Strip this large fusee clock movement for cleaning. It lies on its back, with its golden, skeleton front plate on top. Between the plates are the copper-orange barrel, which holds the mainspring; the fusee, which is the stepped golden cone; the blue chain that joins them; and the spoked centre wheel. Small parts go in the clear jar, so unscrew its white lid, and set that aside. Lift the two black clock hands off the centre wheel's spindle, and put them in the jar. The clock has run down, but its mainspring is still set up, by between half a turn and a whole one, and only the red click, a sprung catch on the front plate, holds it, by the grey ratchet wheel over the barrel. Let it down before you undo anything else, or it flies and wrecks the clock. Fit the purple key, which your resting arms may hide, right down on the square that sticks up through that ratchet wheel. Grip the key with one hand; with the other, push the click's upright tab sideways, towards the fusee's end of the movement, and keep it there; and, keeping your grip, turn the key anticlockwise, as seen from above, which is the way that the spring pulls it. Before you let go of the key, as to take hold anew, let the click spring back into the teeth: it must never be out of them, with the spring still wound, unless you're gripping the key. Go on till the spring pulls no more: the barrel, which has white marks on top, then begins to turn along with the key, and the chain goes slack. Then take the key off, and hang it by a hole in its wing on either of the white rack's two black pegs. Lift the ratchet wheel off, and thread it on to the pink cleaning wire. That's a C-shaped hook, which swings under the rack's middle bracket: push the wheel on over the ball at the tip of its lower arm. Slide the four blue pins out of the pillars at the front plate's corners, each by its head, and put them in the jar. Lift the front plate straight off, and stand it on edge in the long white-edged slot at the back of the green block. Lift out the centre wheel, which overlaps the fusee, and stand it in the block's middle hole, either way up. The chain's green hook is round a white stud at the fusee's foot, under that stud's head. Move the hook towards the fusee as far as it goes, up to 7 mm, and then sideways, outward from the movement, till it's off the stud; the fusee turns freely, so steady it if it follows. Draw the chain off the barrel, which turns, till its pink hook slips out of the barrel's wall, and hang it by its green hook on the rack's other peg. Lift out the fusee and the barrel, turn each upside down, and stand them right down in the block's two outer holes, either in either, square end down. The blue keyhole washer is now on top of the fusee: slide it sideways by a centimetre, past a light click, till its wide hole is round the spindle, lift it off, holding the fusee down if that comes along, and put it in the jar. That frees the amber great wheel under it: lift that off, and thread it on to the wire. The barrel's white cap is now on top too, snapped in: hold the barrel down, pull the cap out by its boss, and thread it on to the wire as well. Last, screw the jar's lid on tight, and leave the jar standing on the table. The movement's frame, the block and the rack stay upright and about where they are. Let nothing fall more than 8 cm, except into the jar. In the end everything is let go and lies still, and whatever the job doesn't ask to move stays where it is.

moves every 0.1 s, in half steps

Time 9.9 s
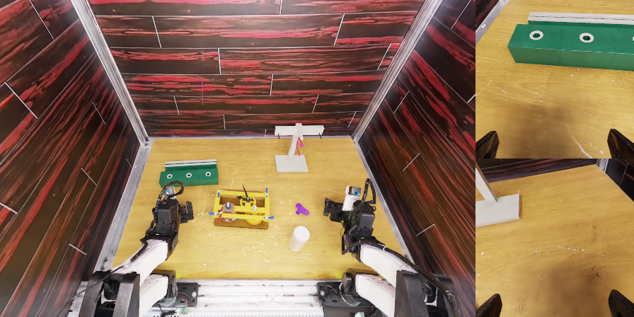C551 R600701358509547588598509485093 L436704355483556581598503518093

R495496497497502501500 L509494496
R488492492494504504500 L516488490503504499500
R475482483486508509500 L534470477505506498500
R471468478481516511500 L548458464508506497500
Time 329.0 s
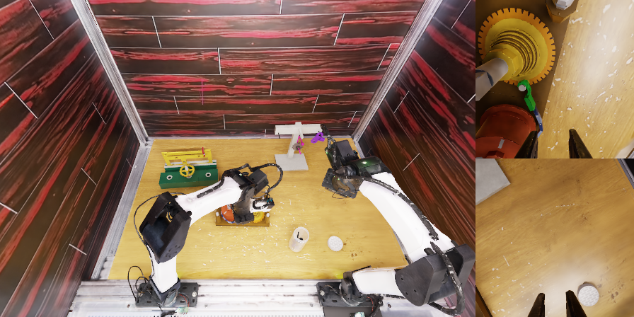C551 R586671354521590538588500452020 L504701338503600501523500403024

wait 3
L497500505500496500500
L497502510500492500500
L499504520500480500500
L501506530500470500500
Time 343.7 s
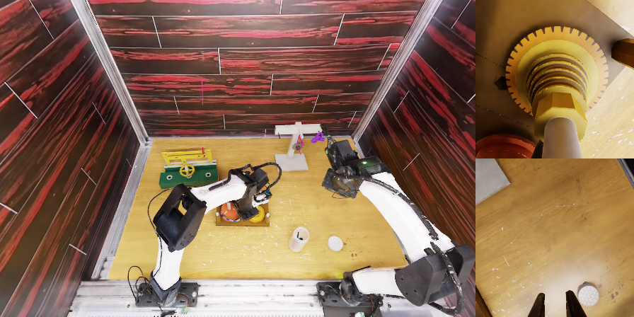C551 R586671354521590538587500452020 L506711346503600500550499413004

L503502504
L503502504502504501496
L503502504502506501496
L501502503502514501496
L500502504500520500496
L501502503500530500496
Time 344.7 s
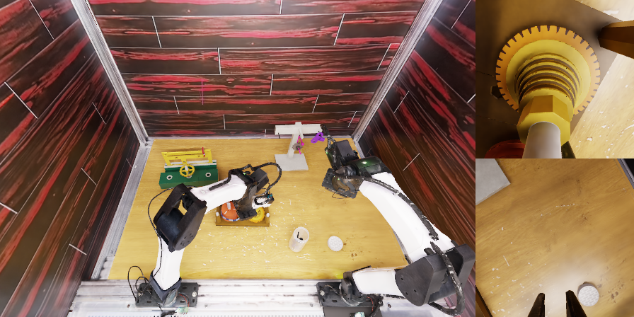C551 R586671354521590538587500452020 L506711346502600501529500404004

L504500502498546499496
L504500502498542499496
L504500500498538499496
L504500500499530497496
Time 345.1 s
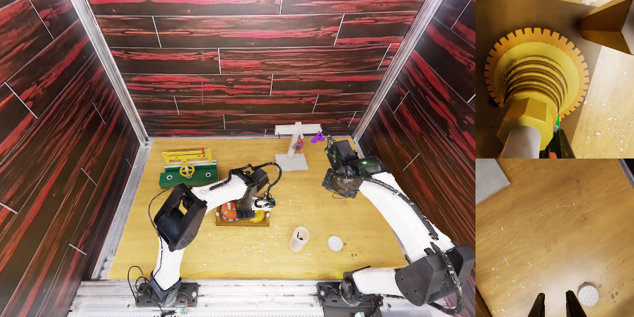C551 R586671354521590538587500452020 L506711347502600501511501401004

L504500500497524496496
L504500500497516496496
L504500500496510498496
L503500499496506498496
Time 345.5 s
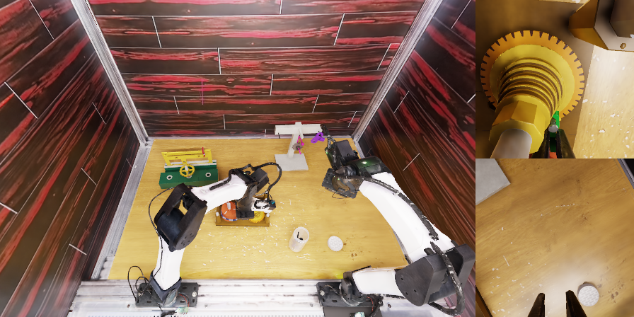C551 R586671354521590538587500452020 L506711347502600501505501400004

L503500499496504498496
L504500497
L503500499
hold
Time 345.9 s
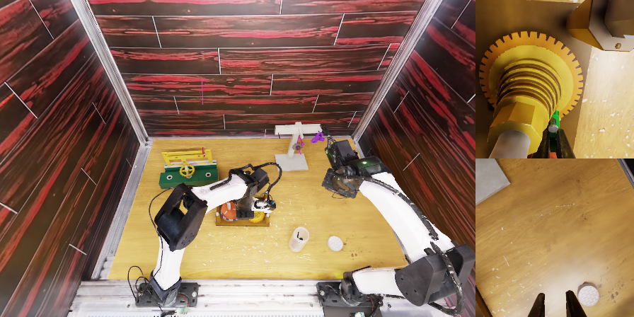C551 R586671354521590538587500452020 L506711347502600501503501400004

hold
hold
hold
hold
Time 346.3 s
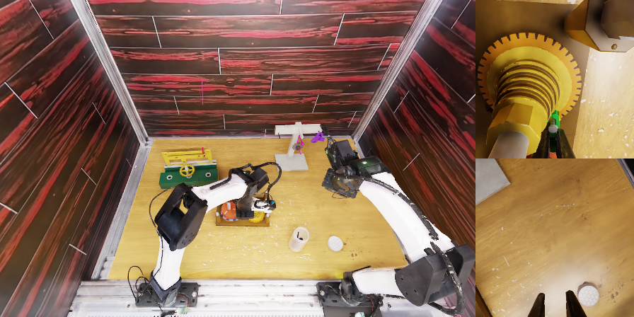C551 R586671354521590538587500452020 L506711346503600499503499400004

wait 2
L502500501501498498496
L502500501501494498496
L503500499501488498496
L503500499501480498496
L503500499501470498496
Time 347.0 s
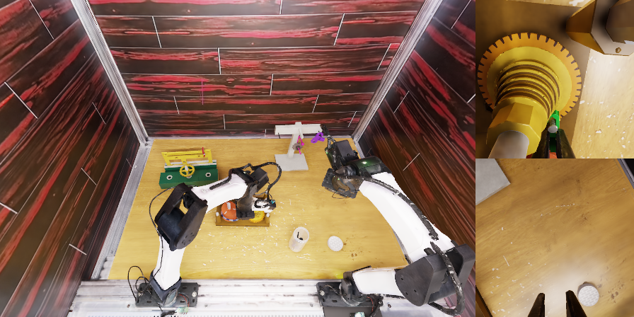C551 R586671354521590538587500452020 L507711346503600499507498400004

L502500501503464499496
L504500502503460499496
L503500504504458500496
L502500505504456500496
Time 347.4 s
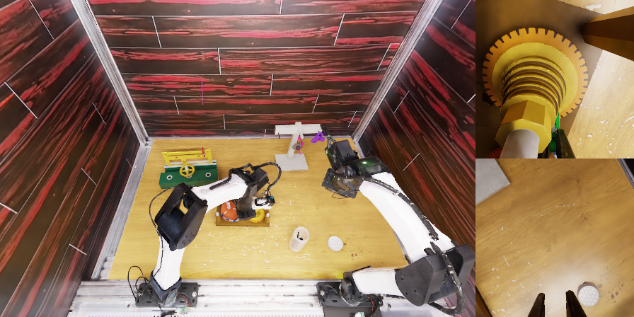C551 R586671354521590538587500452020 L506711345503600498524497403004

L501500507504454500496
L501500507506458501496
L503500508507462499496
L503500508507470499496
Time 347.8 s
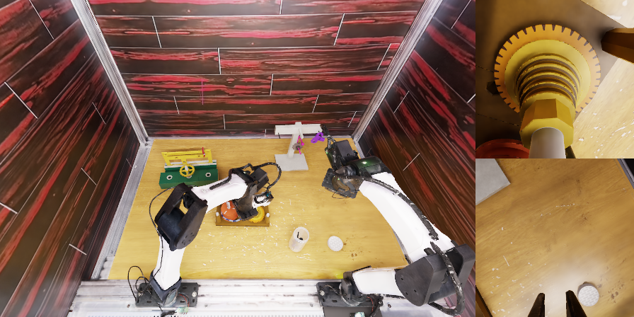C551 R586671354521590538587500452020 L506711345503600498542497409004

L500500509507476499496
L503500508507484499496
L503500508509490500496
L503500508509494500496
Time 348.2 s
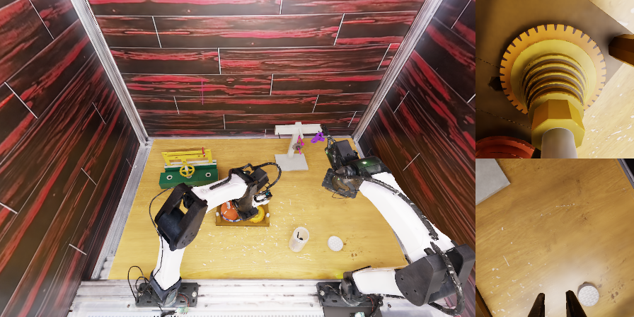C551 R586671354521590538587500452020 L506711345503600497548496412004

L503500508509496500496
L504500509509496500496
L506500510507498499496
L506500510507498499496
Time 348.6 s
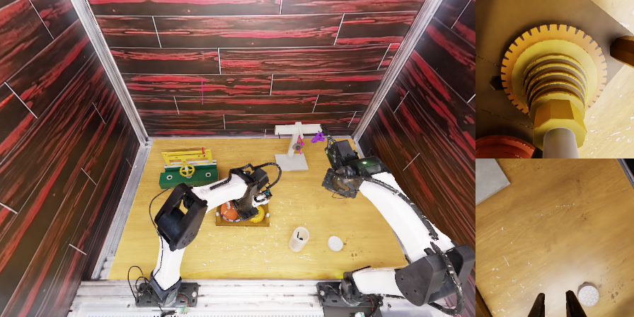C551 R586671354521590538587500452020 L506711345503600498549497413004

L508500511507500499496
L508500511507500499496
L508500511507502499496
L506500510507504499496
L506500510505506498496
L505500512505514498496
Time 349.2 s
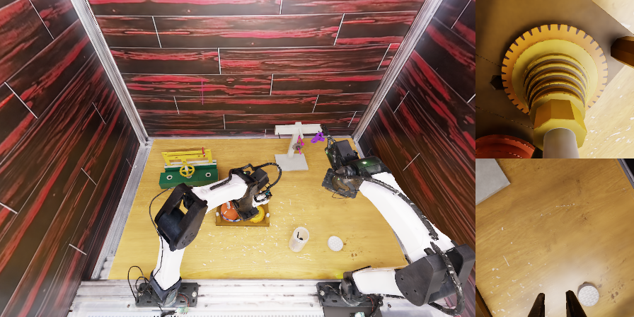C551 R586671354521590538587500452020 L506711345502600498550497413004

L505500512505522498496
L505500512505530498496
L506500510505538498496
L507500508504542497496
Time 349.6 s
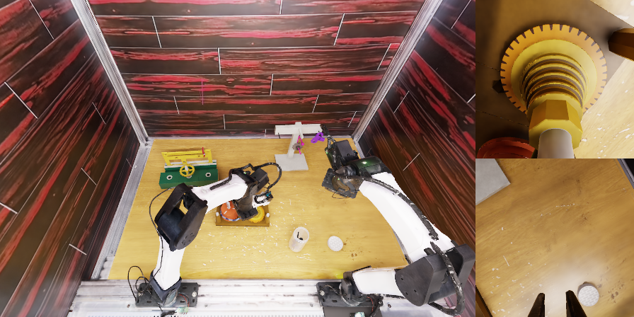C551 R586671354521590538587500452020 L506711346501600500539500408004

L508500506502544496496
L509500505502546496496
L507500504500546496496
L508500502497544496496
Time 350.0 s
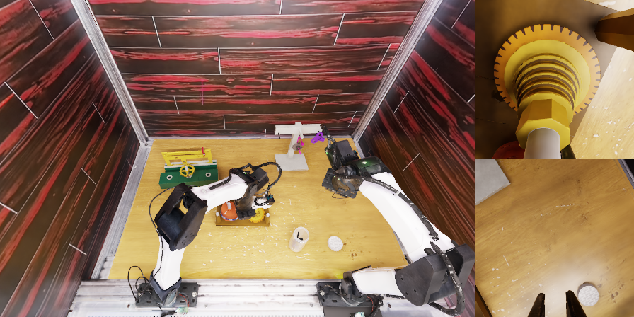C551 R586671354521590538587500452020 L506711347501600501521501402004

L509500500497540496496
L510500498497532496496
L511500497496526495496
L511500497496518495496
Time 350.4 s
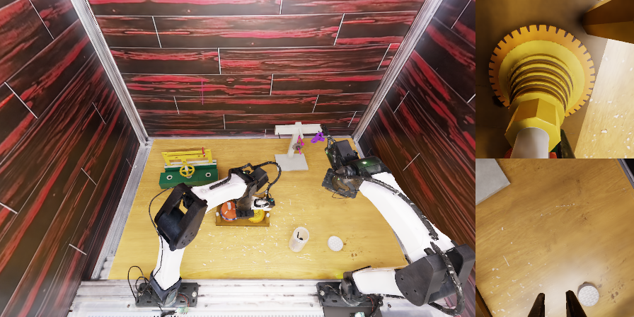C551 R586671354521590538587500452020 L505711348501600502509502400004

L512500495496514495496
L512500495496510495496
L512500495496508495496
L510500494496506495496
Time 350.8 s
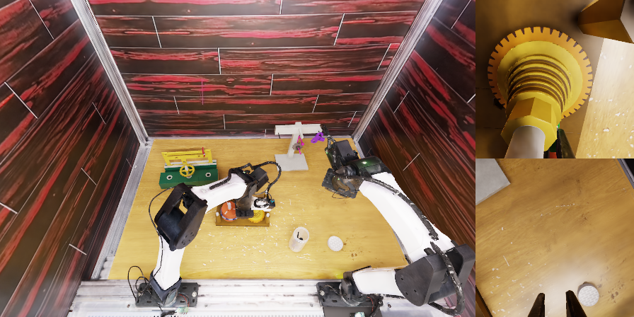C551 R586671354521590538587500452020 L506711348501600502505502400004

L510500494496504495496
L510500494495502497496
L509500496495502497496
L509500496496500495496
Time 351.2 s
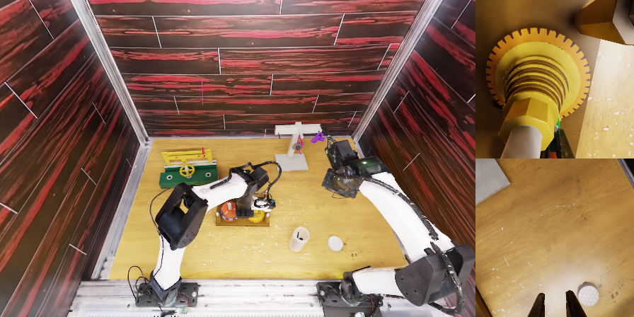C551 R586671354521590538587500452020 L506711348501600501503501400004

L507500495
L508502497
L504502500
L502502505
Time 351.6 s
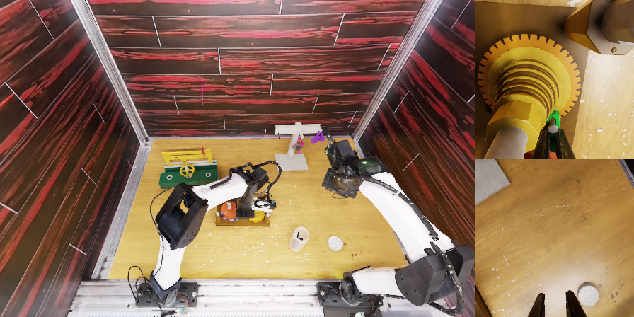C551 R586671354521590538587500452020 L507711346503600498503498400004

L501502507
L499502506
L499502506
L499502506
L499502506
L499500506
L501500507
L502500505
L501500503
L502500501
L502500496
L501500494
L501500489
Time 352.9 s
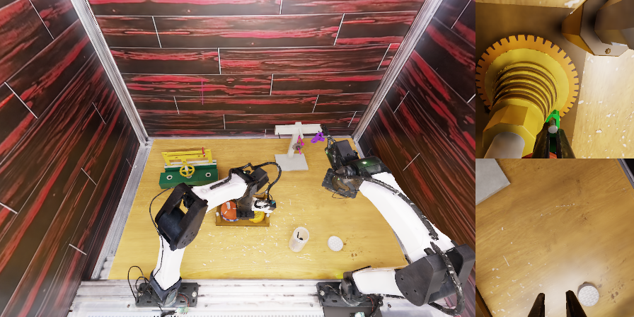C551 R586671354521590538587500452020 L507711346504600498503498400004

L500500487
L500500487
L497500487
L494500490
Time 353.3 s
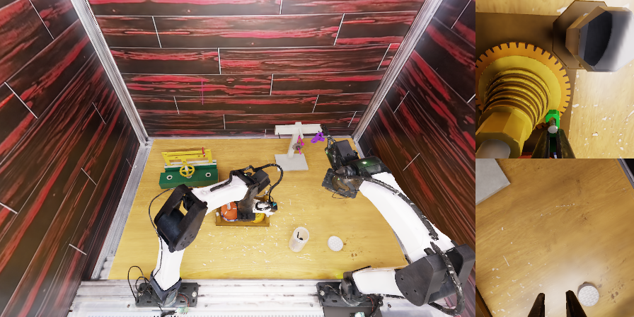C551 R586671354521590538587500452020 L508711344504600499502499400004

L492500494
L491500495
L491498495
L491500495
L491498495
L491500495
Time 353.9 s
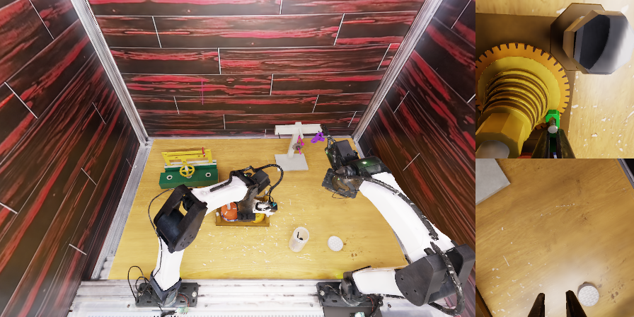C551 R586671354521590538587500452020 L508711344505600499503499400004

L491500495
L491500495
L491500495
L491498495
L491500495
L491498495
L491498495
L491500495500502504496
L491498495500506504496
L490498497500516504496
L488498496500524504496
L488498496500534504496
L488498496500540504496
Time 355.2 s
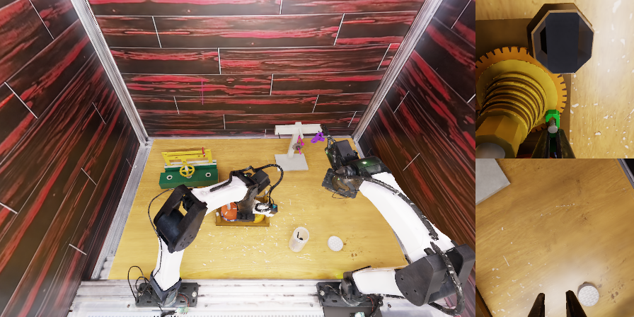C551 R586671354521590538587500452020 L508711344505600500493500400004

L488500496500544504496
L489500495499546506496
L487500491499544506496
L488500489498540508496
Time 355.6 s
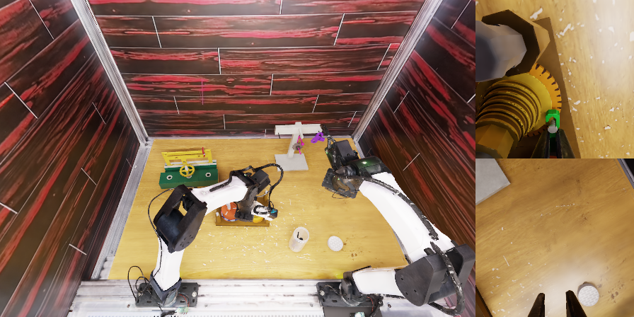C551 R586671354521590538587500452020 L509711345506600501473502404004

L486500484496530507496
L482500477496522507496
L481500477495514509496
L477500475494508508496
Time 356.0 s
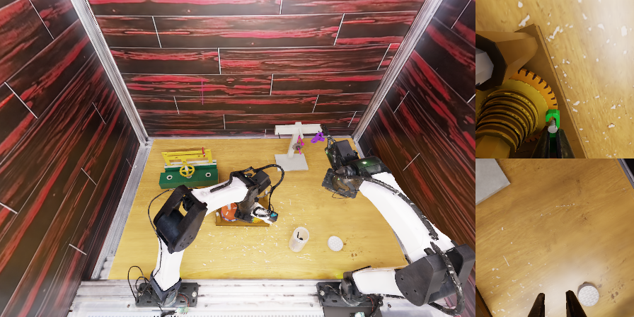C551 R586671354521590538587500452020 L510711344506600501464503407004

L475498474494506508496
L473498473493504510496
L474498476493504510496
L473498475492504512496
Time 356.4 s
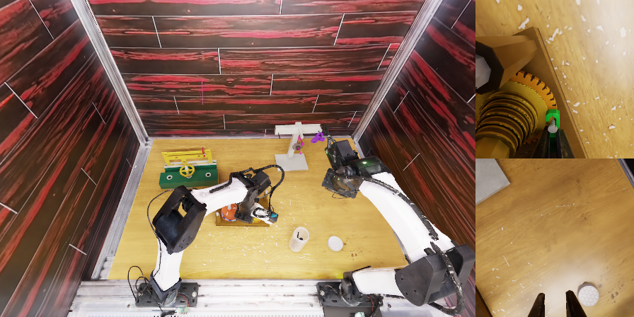C551 R586671354521590538587500452020 L510711344507600502463504407004

L473498475492504512496
L473498475492502512496
L473498477492502512496
L475498478493502510496
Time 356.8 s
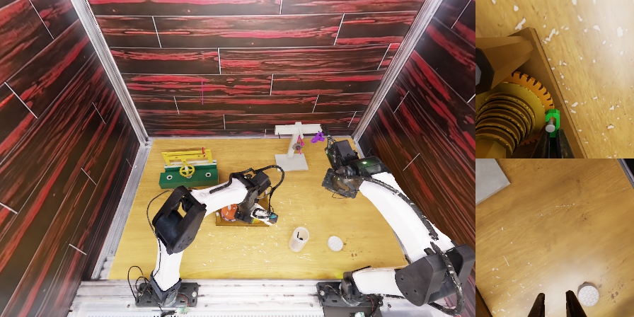C551 R586671354521590538587500452020 L510711344507600502462504407004

L478498482493502510496
L477498484493500510496
L480498487494500508496
L484498492496498507496
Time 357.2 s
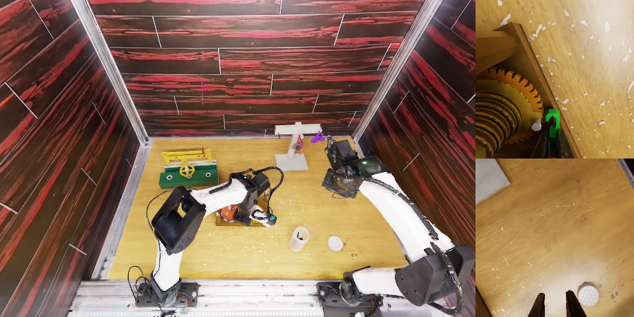C551 R586671354521590538587500452020 L508712341504600498462500408004

L490498497
L499496506
L504496509
L504496509
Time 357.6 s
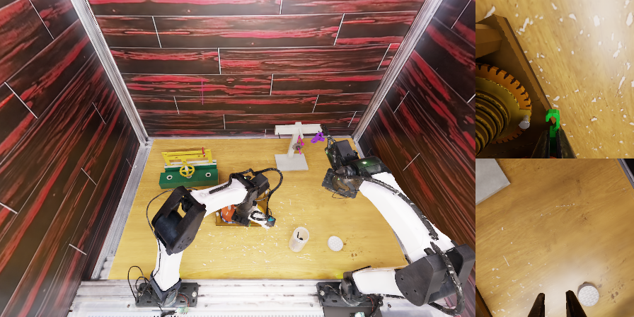C551 R586671354521590538587500452020 L506712340502600497462498408004

L504496509
L504496509
L504496509
L505496507
L504496506
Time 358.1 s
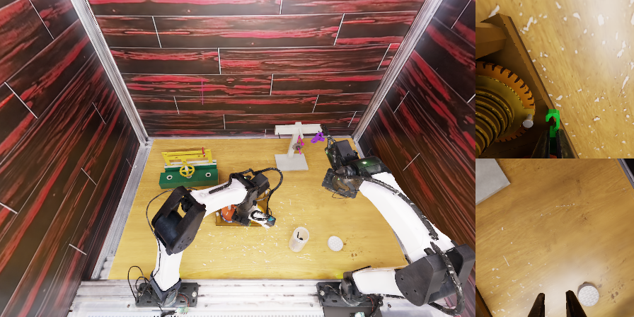C551 R586671354521590538587500452020 L507712341502600498462499408004

L504496505
L503498504
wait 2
L500498500
L501498498
L502498492
L502498487
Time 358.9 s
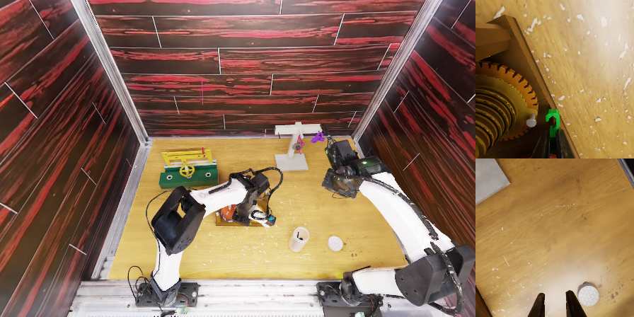C551 R586671354521590538587500452020 L507711341503600499463500407004

L500498478500506500496
L499500470500510500496
L499500463500520500496
L499498463500530500496
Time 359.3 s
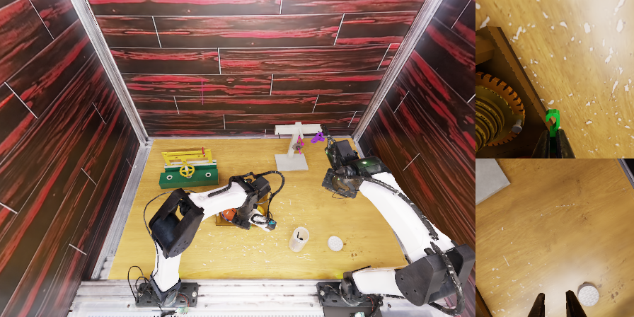C551 R586671354521590538587500452020 L507711337503600499459500409004

L499498462500542500496
L500498460500550500496
L501498458500556500496
L504498457501558498496
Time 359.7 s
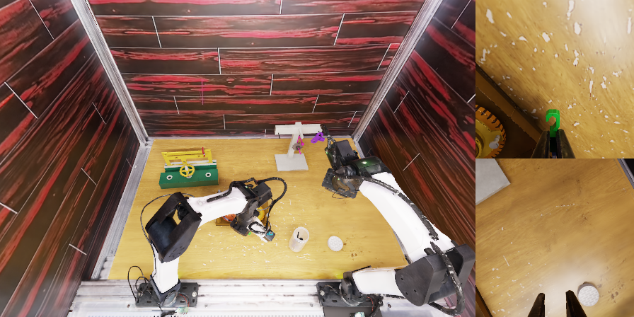C551 R586671354521590538587500452020 L507711331502600498441499420004

L504496457501558498496
L502498456501558498496
L501498458500552500496
L500500457500546500496
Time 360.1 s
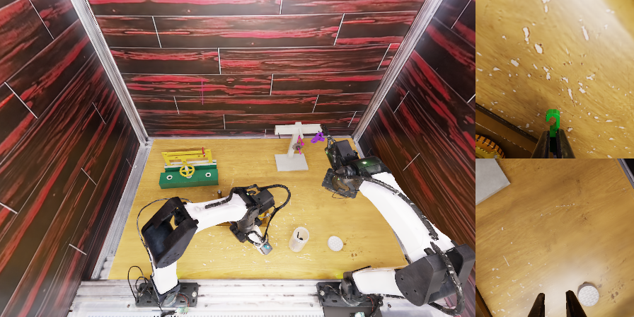C551 R586671354521590538587500452020 L508711325502600498423500437004

L499502459500534500496
L497502458499524502496
L498502461499516502496
L498502461499510502496
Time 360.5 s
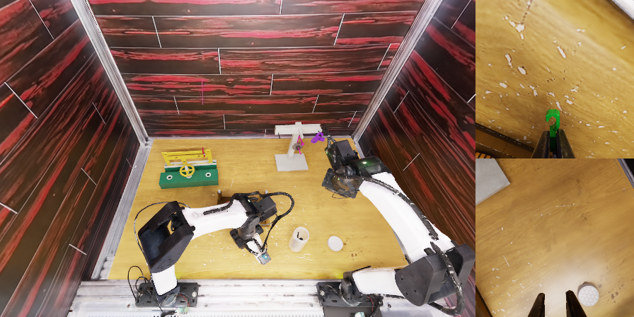C551 R586671354521590538587500452020 L508710320502600498416501446004

L495502470499506502496
L496502473
L497504476
L496504473
